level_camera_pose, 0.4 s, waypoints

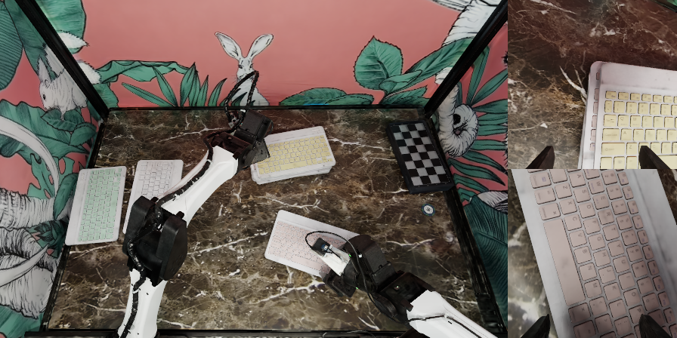R 186 821 160, -36 85 38, 59 -10 80, 67. L -28 759 465, 5 85 53, 94 -22 27, 66. Camera 865, -1 88 48, 100 2 0
R546705290464585538559490580067 L493690366505585553594478527066

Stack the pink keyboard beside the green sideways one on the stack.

R552705292473585546585499552066 L500692354513585552596477514066
